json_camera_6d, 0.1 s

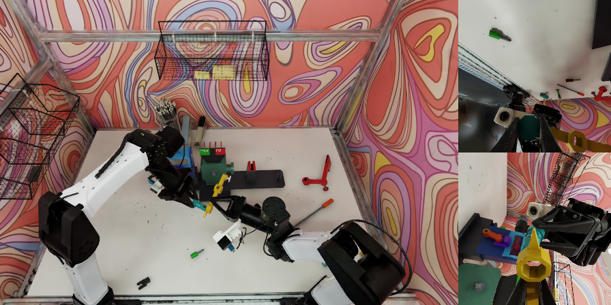R -41 145 777, -91 -32 25, -9 -44 -89, 13. L -109 144 775, 52 71 47, 39 -69 61, 21. Camera 880, 0 -64 -77
{"right": {"position": [-0.041, 0.145, 0.777], "rotation": [-0.401, 0.836, -0.376, -0.091, -0.444, -0.891], "gripper": 0.013}, "left": {"position": [-0.109, 0.144, 0.775], "rotation": [-0.760, 0.133, 0.636, 0.388, -0.691, 0.609], "gripper": 0.021}}

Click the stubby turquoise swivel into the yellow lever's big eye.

{"right": {"position": [-0.041, 0.143, 0.776], "rotation": [-0.403, 0.837, -0.371, -0.086, -0.438, -0.895], "gripper": 0.000}, "left": {"position": [-0.098, 0.145, 0.772], "rotation": [-0.745, 0.139, 0.652, 0.392, -0.700, 0.597], "gripper": 0.009}}
